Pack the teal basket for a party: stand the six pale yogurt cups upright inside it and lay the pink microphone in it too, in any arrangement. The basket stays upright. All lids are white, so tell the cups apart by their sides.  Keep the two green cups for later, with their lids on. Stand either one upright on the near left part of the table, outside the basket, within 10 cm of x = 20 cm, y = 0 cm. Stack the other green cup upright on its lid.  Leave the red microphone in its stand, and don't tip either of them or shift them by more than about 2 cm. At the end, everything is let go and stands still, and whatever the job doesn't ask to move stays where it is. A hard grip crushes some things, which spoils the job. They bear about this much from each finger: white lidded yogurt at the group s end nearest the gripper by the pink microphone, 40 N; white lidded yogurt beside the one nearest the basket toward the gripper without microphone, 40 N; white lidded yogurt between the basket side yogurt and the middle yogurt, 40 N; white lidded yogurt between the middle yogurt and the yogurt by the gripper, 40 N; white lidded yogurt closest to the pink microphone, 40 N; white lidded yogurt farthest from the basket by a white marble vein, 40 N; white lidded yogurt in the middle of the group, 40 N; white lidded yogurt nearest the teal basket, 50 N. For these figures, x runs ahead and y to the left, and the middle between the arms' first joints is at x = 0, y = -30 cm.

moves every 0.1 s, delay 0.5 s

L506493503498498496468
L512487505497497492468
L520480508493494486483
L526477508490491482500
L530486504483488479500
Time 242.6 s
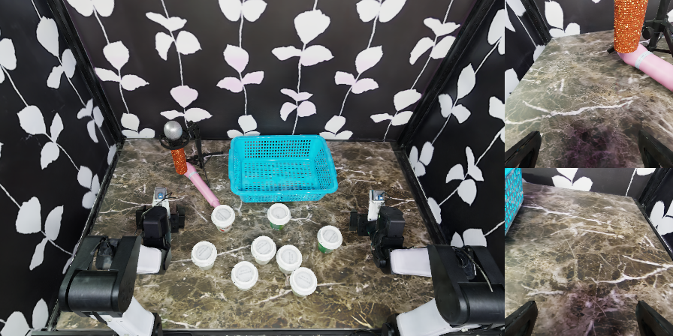C551 R598705381513547587599487492094 L430704382477540589597518517094

L531499498476485478500
L531506493472483478500
L531508491471481478500
L531509488470480479500
L531508487470479481500
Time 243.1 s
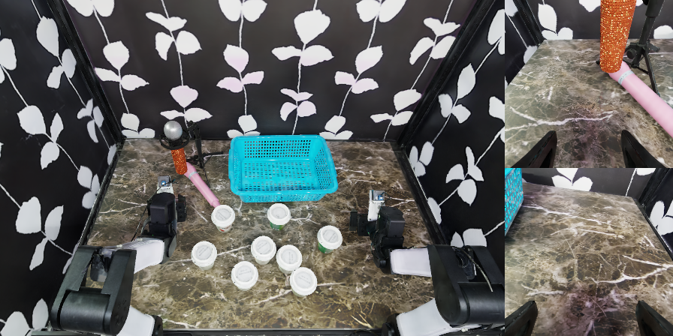C551 R598705381513547587599487492094 L440693388482547587598503518062

L529505486472479483500
L528503486473479484500
L522505484476482488500
L518506483479484491500
L508509482484489495500
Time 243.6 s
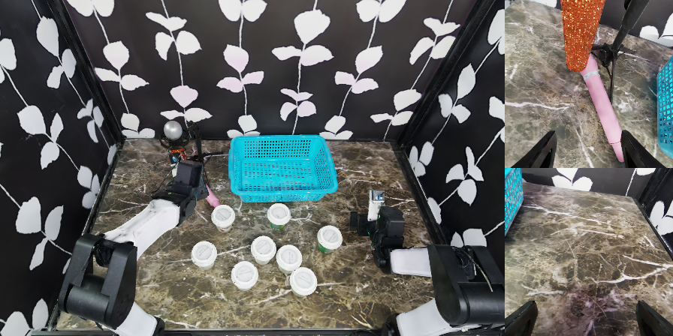C551 R598705381513547587599487492094 L457688392488571569592482535062

L501509483488492498500
L497508486491495500500
L497505491494497501500
L498503494496498501500
L499503495497499501500
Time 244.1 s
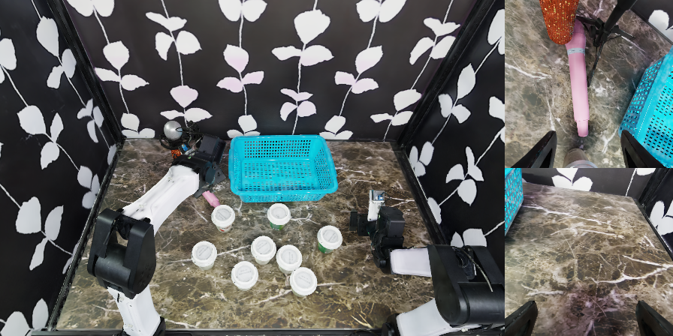C551 R598705381513547587599487492094 L468686393491586551580476555062

L499502496497499501500
L499503496497499501500
L499502496497499501500
L499502496497499501500
L498502496497499501500
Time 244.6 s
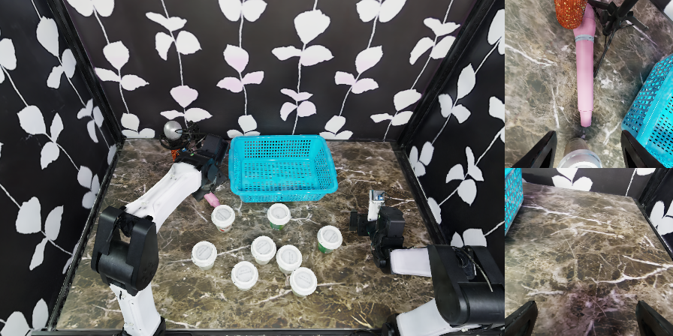C551 R598705381513547587599487492094 L468687391490588547578478559062

L498502496497499501500
L498502496497499502500
L498502496497499502500
L498502496497499502500
L498502497497499502500
L498502497497499501500
L498502497
L499502497
L499501498
L499501498
L499501498
L499501498
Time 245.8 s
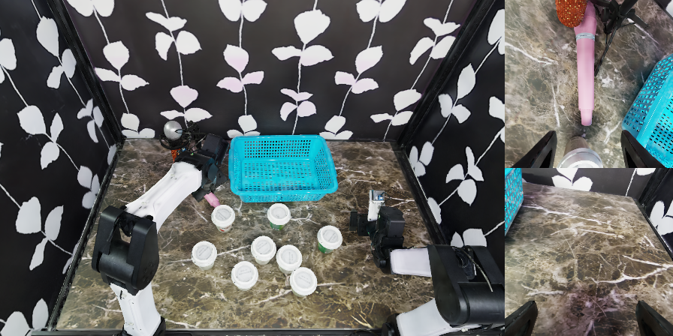C551 R598705381513547587599487492094 L468687390490589545578478559062

L499502498
L499502498
L496511509
L494520519
L492531527
L490535531
L489535529500501501500
L492534526
L494533521501502500500
L494534516500501500500
L494533510
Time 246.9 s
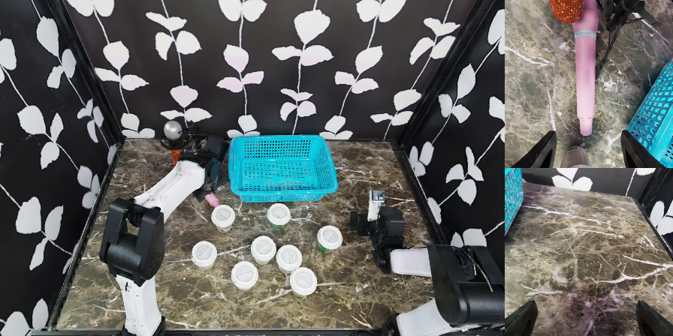C551 R598705381513547587599487492094 L466696395489590542577481561062

L493534506
L494530503
L495526503
L495521502
L495519501
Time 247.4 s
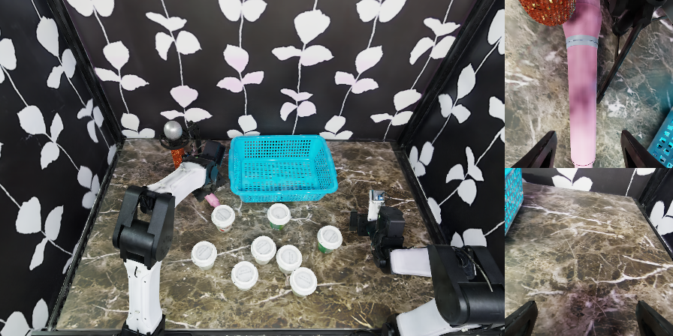C551 R598705381513547587599487492094 L465709403490590542577481560062

L494515500499501501494
L494512498499501502494
L494512496498500502489
L494512495497500502489
L494512495497500502489
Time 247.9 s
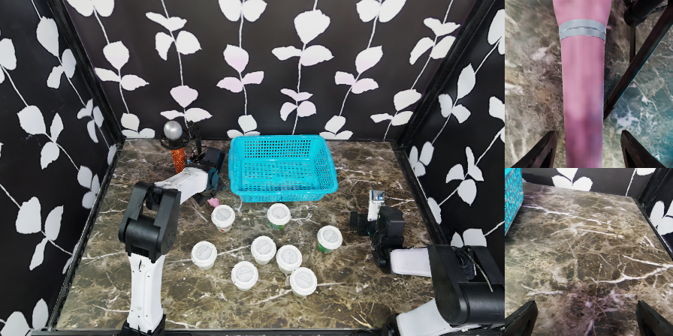C551 R598705381513547587599487492094 L465716404490590542578480560062

L494511495497500502489
L494511495497500502489
L494510495497500502489
L494510495497500502489
L494510496497500502489
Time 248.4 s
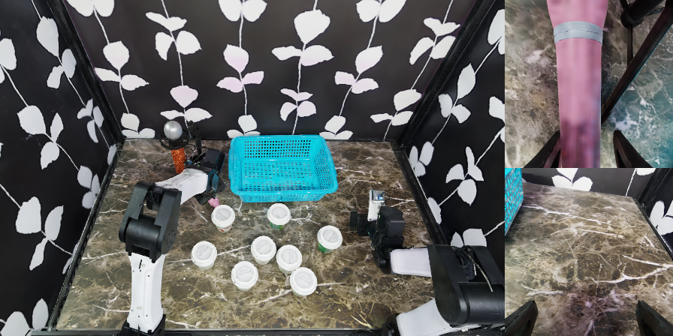C551 R598705381513547587599487492094 L465717405490589544578479559045

L494510496497500502494
L494510496497500502494
L491503487495504501494
L487496478493507501504
L485495471491511502500
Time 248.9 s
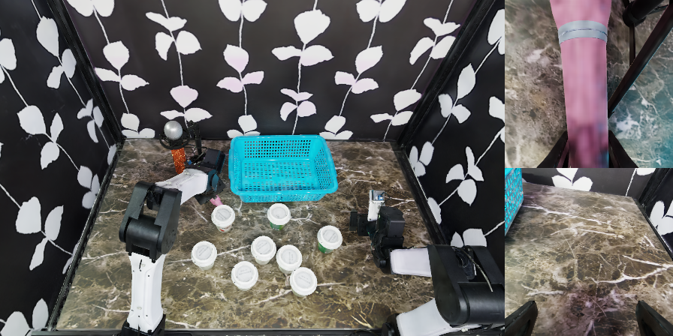C551 R598705381513547587599487492094 L465717405490589544578480559033

L485494467490513502500
L488493467489515502500
L490492467490516502500
L492491467490518502500
L492490467491519502500
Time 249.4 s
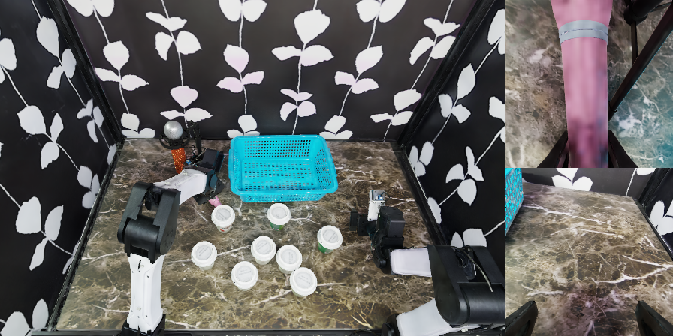C551 R598705381513547587599487492094 L463717402492590542580481556033

L494486470493521502500
L495484472495522503500
L496478475498522503500
L497473479501521503500
L498465484504521504500
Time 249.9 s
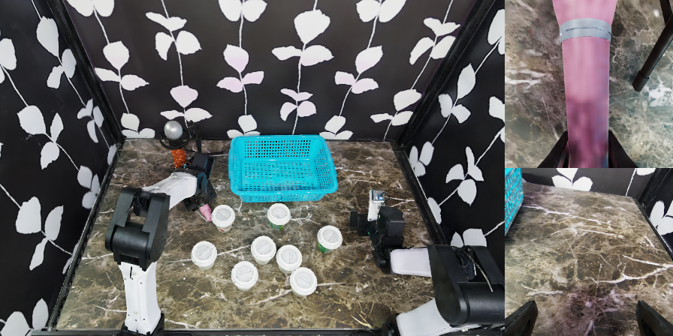C551 R598705381513547587599487492094 L459716392496594533590489542033

L499460487507521504500
L505447496511524506500
L511436503515528507500
L522438515515533509500
L532441527515537510500
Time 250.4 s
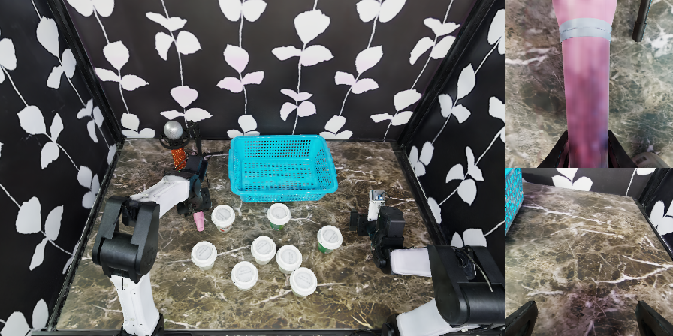C551 R598705381513547587599487492094 L458710384500595530598494519033

L543450533515540511500
L548462533513541512500
L553478530510541513500
L556484528509541514500
L559486529510541513500
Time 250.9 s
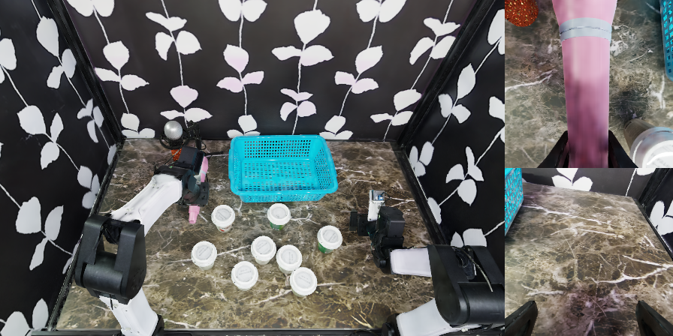C551 R598705381513547587599487492094 L462691387505590544599501486033

L560486529511541512500
L559487530513541511500
L559489530514540511500
L558491529515540511500
L558492529516540511500
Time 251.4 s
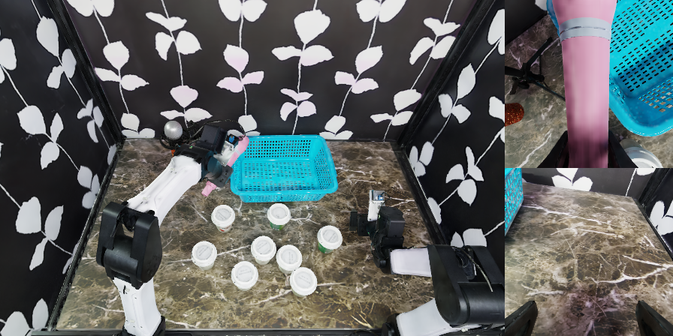C551 R598705381513547587599487492094 L482682401515585551579521442033

L554496525515538511500
L550501522514537511500
L540510516511529508500
L532519512508523506500
L520514505505515503500
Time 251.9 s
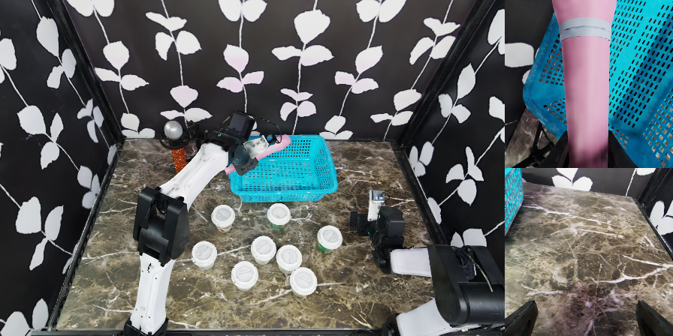C551 R598705381513547587599487492094 L504681415528580553540541418032

L515502504504509500500
L512489503505506497500
L512483503505504496500
L512484503504503496500
L511484503504503495500
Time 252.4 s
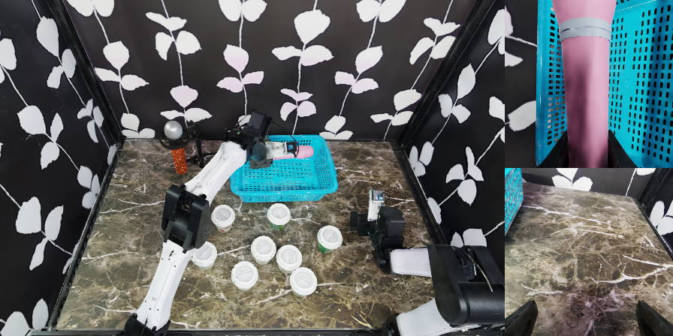C551 R598705381513547587599487492094 L517690422534579550506552415032

L511486502504503496500
L510491500502503496500
L510491500502503496500
L510491500502503496500
L510491500502503496500
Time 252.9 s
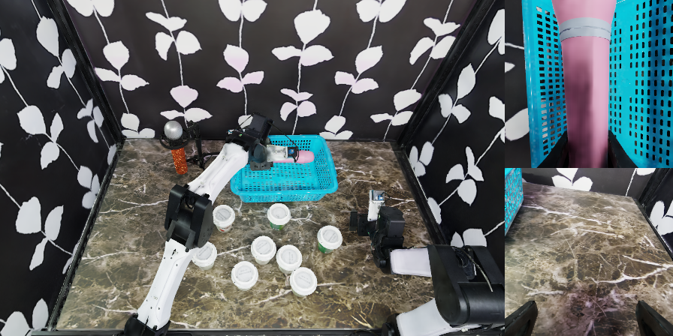C551 R598705381513547587599487492094 L517689423535579551504553416032

L510491500502502496500
L509491500502502496500
L509491500502502496500
L509491500502502496500
L509491500502502496500
L509491500502502496500
L509491500502502497500
L507492500502502497500
L505493500
L503494501
L501495501
L500495501
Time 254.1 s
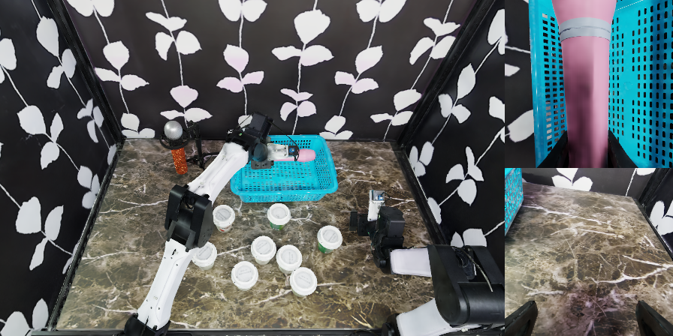C551 R598705381513548587599487492094 L519689423537578551503554416032

L500495500
L500496500
L500510499494499499500
L500524499487499499500
L500539498484499499500
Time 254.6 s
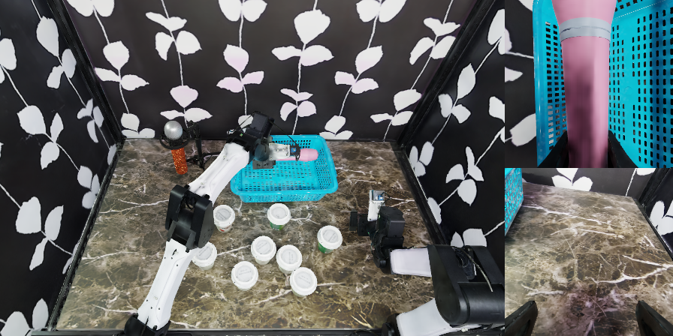C551 R598705381513548587599487492094 L520688423539577551503554416032

L496554494480499500500
L492561486480499502500
L491555490484498502500
L490537493490497501500
L493520500496497498500
L494515503498498498500
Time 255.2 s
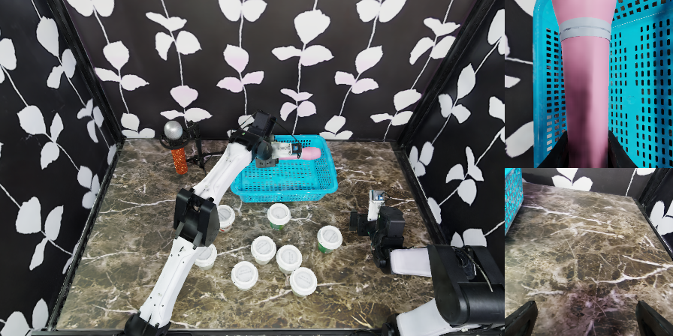C551 R598705381513548587599487492094 L523695424541579545503548412032

L496503507501498497500
L497493510504498496500
L496499507502498497500
L494497504501498498518
L494497504500498499518
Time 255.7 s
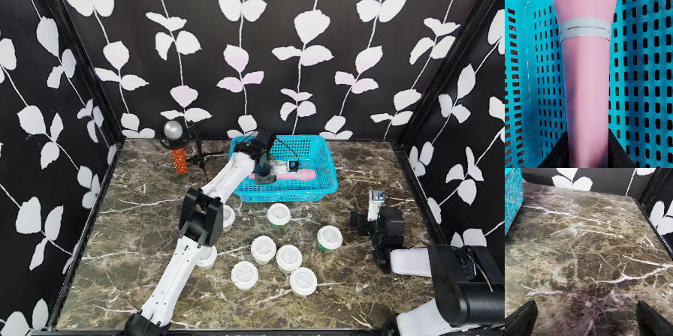C551 R598705381513548587599487492094 L522715419538587531501533406033

L493498501499498499512
L492501497497498501500
L492501497497498501500
L492501497497498501500
L492490490496498501500
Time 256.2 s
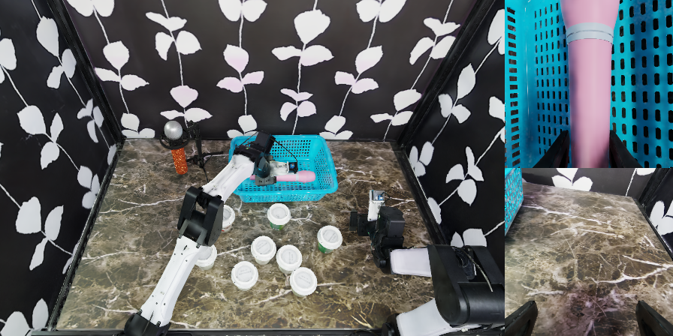C551 R598705381513548587599487492094 L523714423541584536503539408049

L491479483496498502500
L491459482497497500500
L492439486499497498500
L488425481500492495540
L484421471498489493540
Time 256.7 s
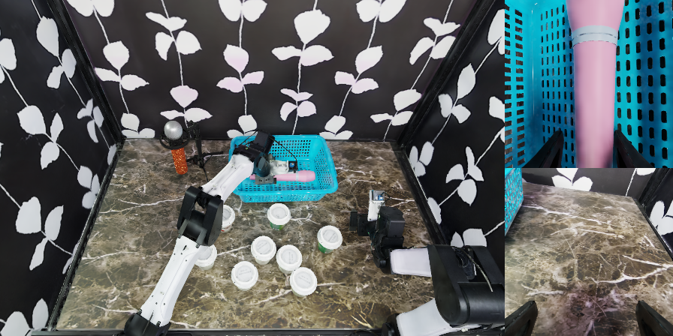C551 R598705381513548587599487492094 L523714423541583537503539408049

L478425455496485491526
L477429449496482489505
L477448440496480488500
L480461438497479487500
L480479433498480487500
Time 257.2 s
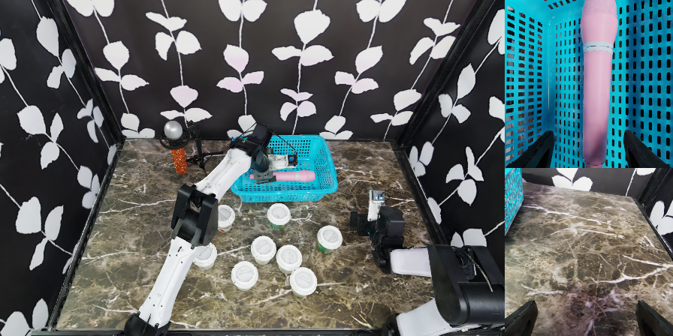C551 R598705381513548587599487492094 L520698417542583537509536407089

L482487433499479486500
L482494434500479486500
L483496436501479485500
L483497438501479485500
L482498438500479484500
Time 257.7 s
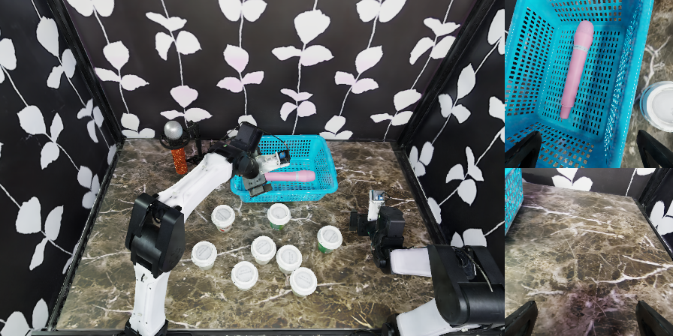C551 R598705381513548587599487492094 L511680390544580540531527409093

L482497437500479484500
L481497437499478484500
L481499441498479485500
L481501446497478486500
L483511463496479489500
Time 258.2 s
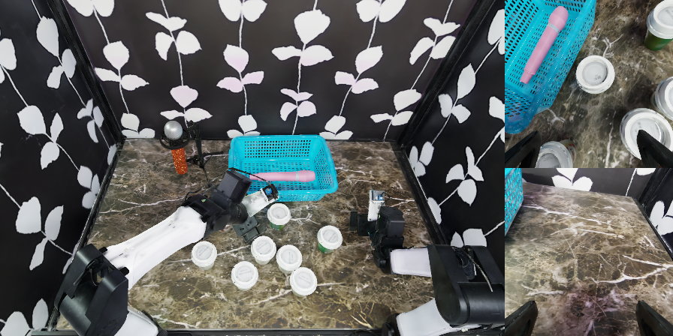C551 R598705381513548587599487492094 L504683357548575545551518416093

L483521477496481493500
L484531496497483498500
L488532506500486500500
L493518509502490499500
L496506509503493498500
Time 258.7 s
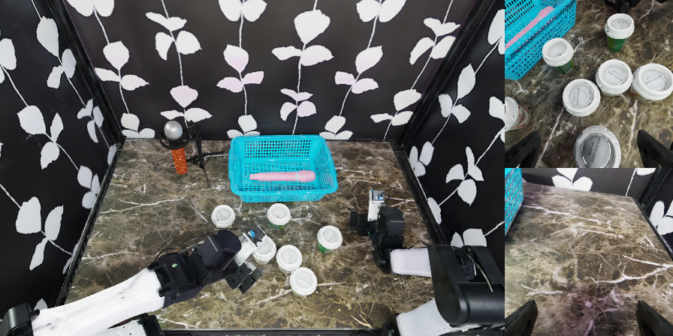C551 R598705381513548587599487492094 L503682327558565549563503422093

L498497508503495498500
L497496507503495499500
L495499506503496500500
L495500506502496501500
L495500505502496501500
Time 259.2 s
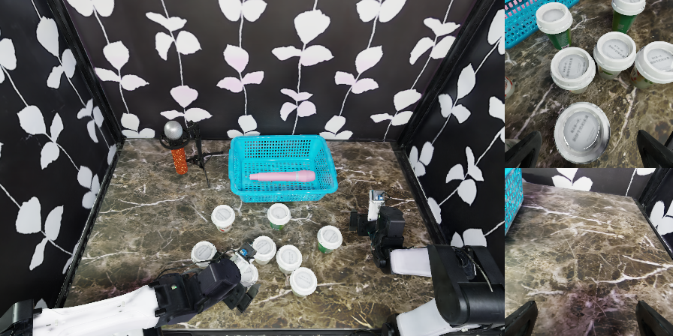C551 R598705381513548587599487492094 L499693325552567552571499430093

L494500505502496501500
L494500505502496501500
L494500505502496501500
L494500505502496501500
L494500505502496501500
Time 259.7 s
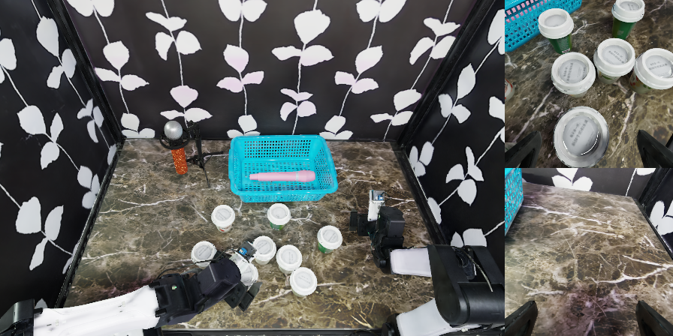C551 R598705381513548587599487492094 L500692326553566553572498430093

L494500505502496501500
L494500505502496501500
L495501504502497501500
L496501503502498501500
L497501502
L498500501
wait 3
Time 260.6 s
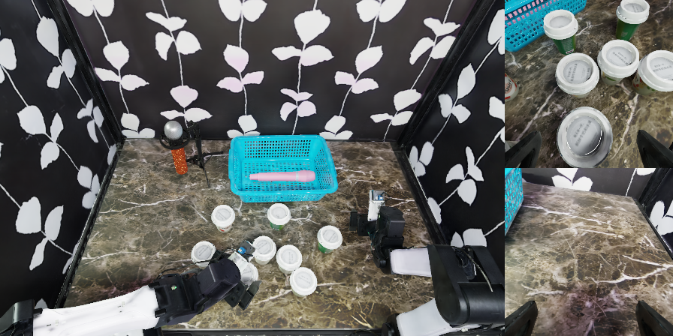C551 R598705381513548587599487492094 L499692326552565556573500432093

hold
L502511504
L505521507500501501500
L506527508
L507526508
L508520505
L509512505501502497500
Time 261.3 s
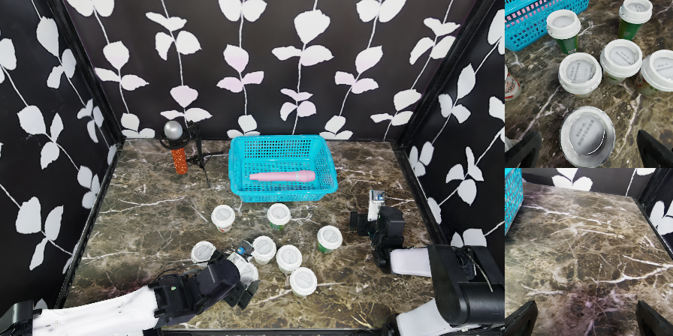C551 R598705381513548587599487492094 L499693327552565556574500433093

L509507504501502497500
L507506504501502497500
L505504502501502498495
L504502501500502498495
L504500501500502499492
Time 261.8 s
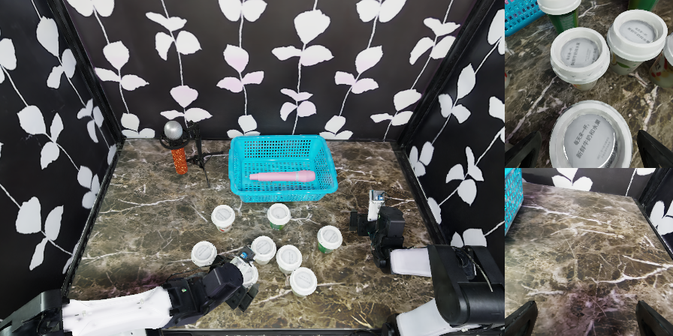C551 R598705381513548587599487492094 L499705328549567556574502433093

L503500501500502499492
L502501500499502500492
L501502500499502501492
L501503500499502501492
L501503500499502501492
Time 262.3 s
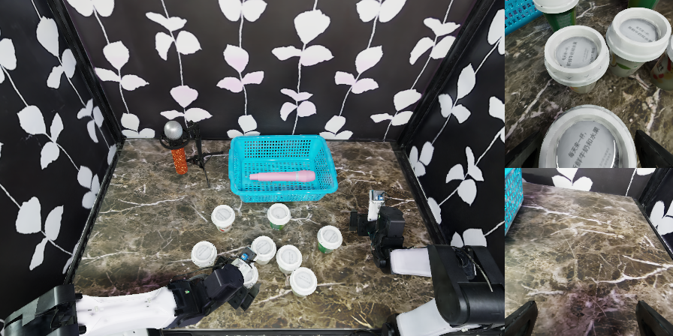C551 R598705381513548587599487492094 L500706329551565556574501433086

L501503500499501501492
L501503499499502501492
L501502499499501501495
L501502499499501501495
L502482500500501499506
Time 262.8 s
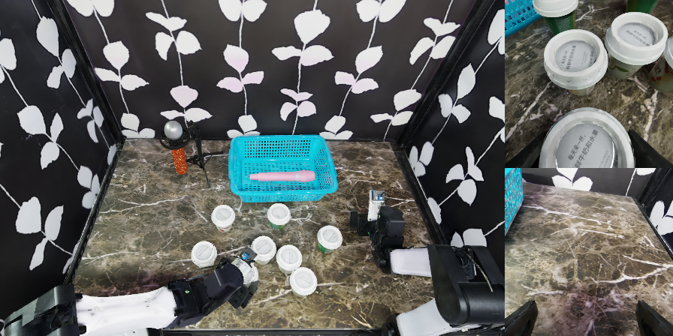C551 R598705381513548587599487492094 L500705329551565556574501432072

L503462500500501498500
L498444504498498499500
L495432508497496499500
L483440518495490503500
L472454526492485507500
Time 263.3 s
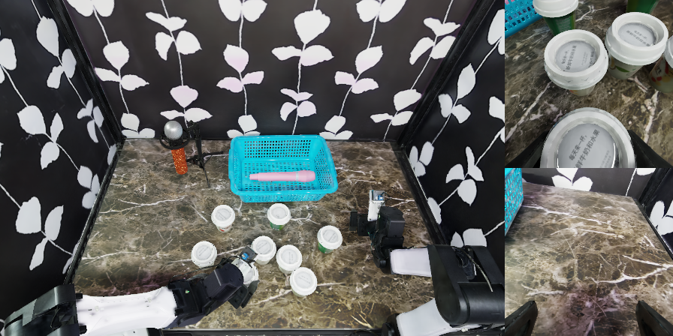C551 R598705381513548587599487492094 L500705329551565556574501432071

L472468537492483507500
L479472545494482505500
L491475557498482502500
L502473567501482499500
L510473575504483497500
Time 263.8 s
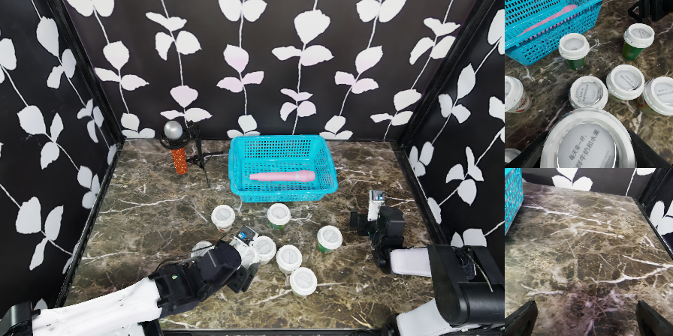C551 R598705381513548587599487492094 L498681336548563561580499440071

L514472579507483496500
L516472582509483495500
L516472584511482495500
L512475585511481495500
L508478585511480495500
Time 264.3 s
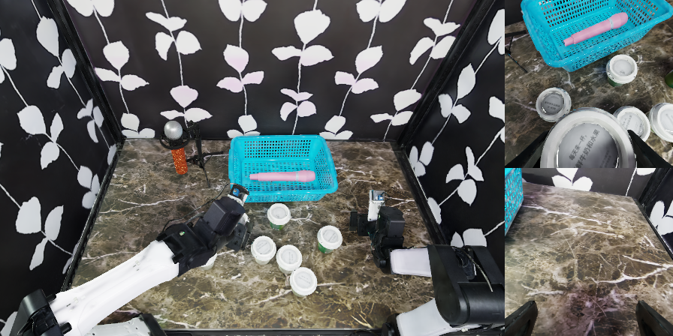C551 R598705381513548587599487492094 L493674358526569567592502462071

L506484584510479496500
L504489582510478497500
L505495580509478498500
L503501577508479499500
L500509572507480500500
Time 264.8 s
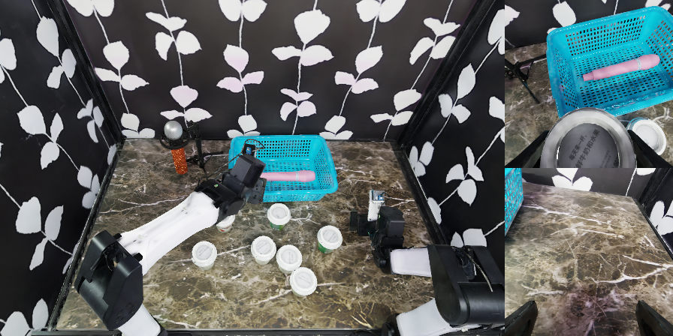C551 R598705381513548587599487492094 L500670389512565575598503482071

L497516567506480501500
L493521551504484501500
L491525536502488502500
L487518516500492502500
L489505509501494501500
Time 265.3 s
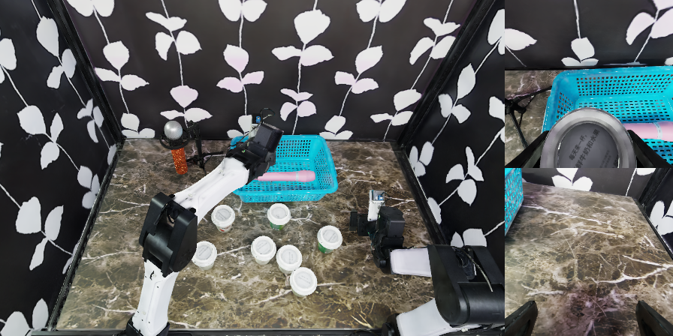C551 R598705381513548587599487492094 L506671422495556583600500506071

L491495505502496500500
L492493505502496500500
L493494505502497500500
L493494505502497500500
L493497505
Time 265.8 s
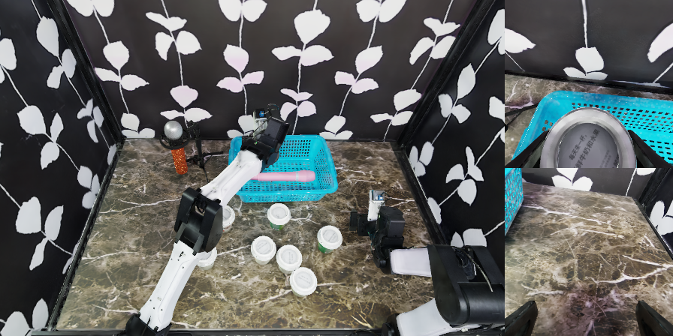C551 R598705381513548587599487492094 L506681435484554582598502518071

L493497505
L494497505
L494497505
L494497505
L494499505
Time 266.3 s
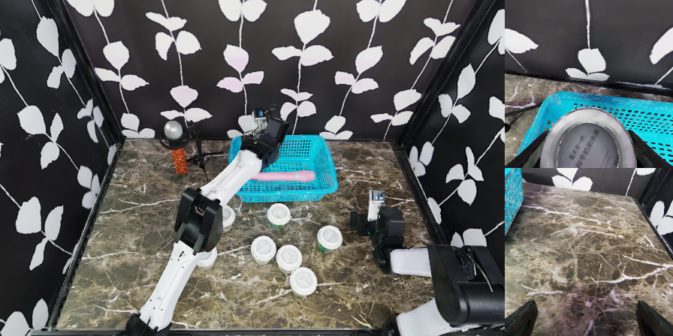C551 R598705381513548587599487492094 L506680435483554583598502519071

L494500505
L494500504
L494501504
L494500503
L494500504
L494500504
L494500503
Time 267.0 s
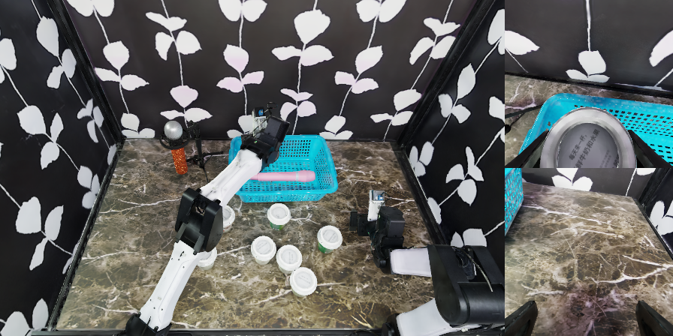C551 R598705381513548587599487492094 L506679436483553583598501519071

L494500503
L495500503
L495500503
L495500503
L495500503
L495500503
L494513504495499498500
L494527505490499497500
L493545504487499497500
L494560500485500498500
L496559496487501499500
L500550496491501498500
L502539498495501497500
L504527502499501496500
L504518505501501496500
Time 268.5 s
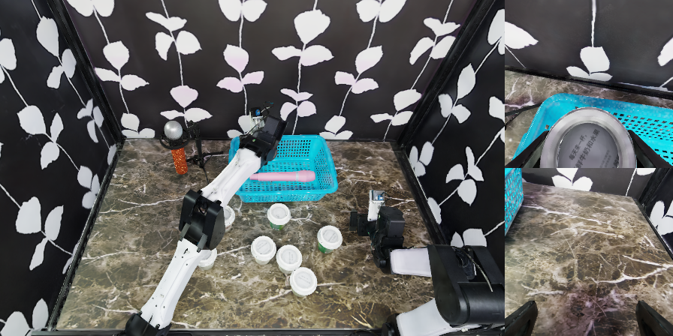C551 R598705381513548587599487492094 L503687438482559579598500522071

L503514505501501496500
L502508505502501497515
L501508504501500497515
L501505503500500498510
L500504501
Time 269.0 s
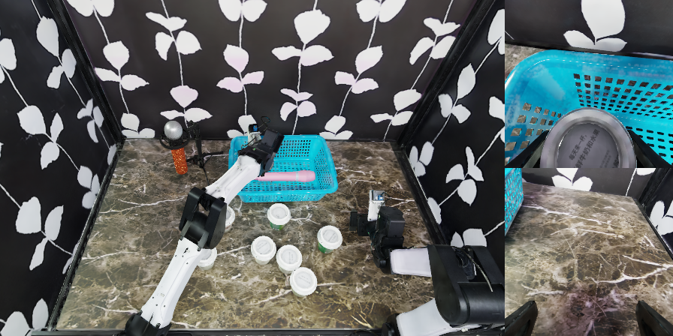C551 R598705381513548587599487492094 L502703436481566573598504522071

L500505501
L499506500
L500489500499501499500
L500472500
L499451495501502499500
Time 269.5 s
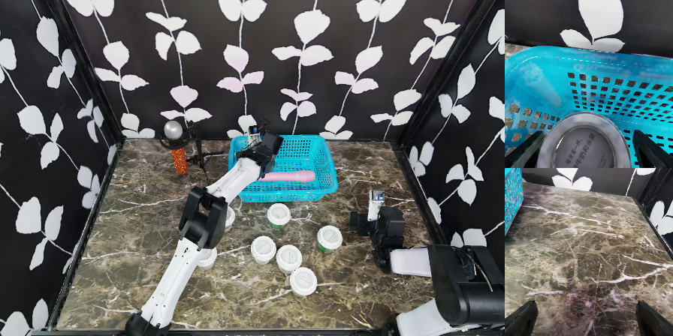C551 R598705381513548587599487492094 L503703437483565574598501522085

L498442489501503500500
L494458469496505502508
L495458456494508502508
L491458438492511501505
L492457431493514498500
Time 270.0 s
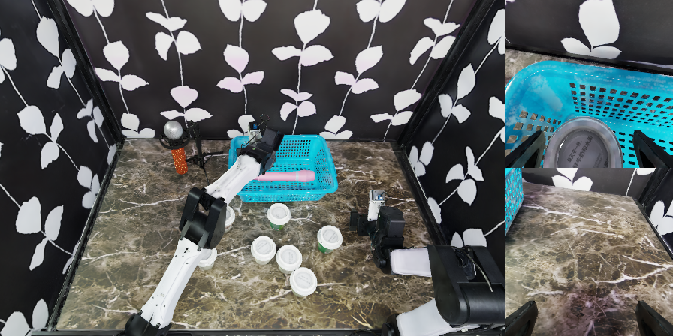C551 R598705381513548587599487492094 L504693439485561577597497522085

L490471424491516497500
L488483424491516496500
L483497425490516496500
L480506426489516497500
L478510425488516497500
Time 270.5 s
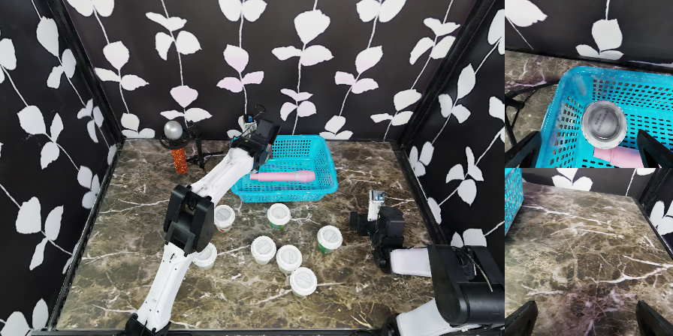C551 R598705381513548587599487492094 L497681422485568572598503518093

L477510425488516498500
L478509423488516498500
L477509421487516499500
L476510419486516500500
L475511418484516502500
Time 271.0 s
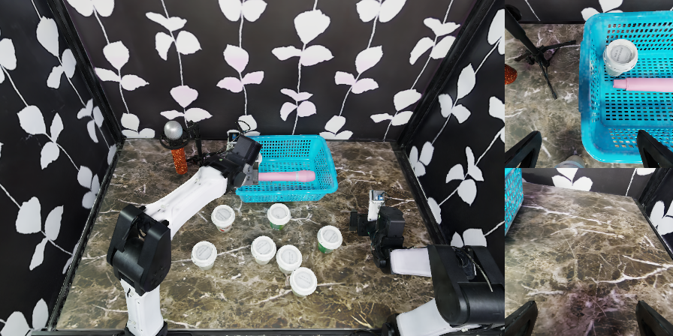C551 R598705381513548587599487492094 L487679391497577564600502502093

L475514422484515503500
L476517425484514504500
L481526439485512504500
L486531452487510503500
L493537469489508502500
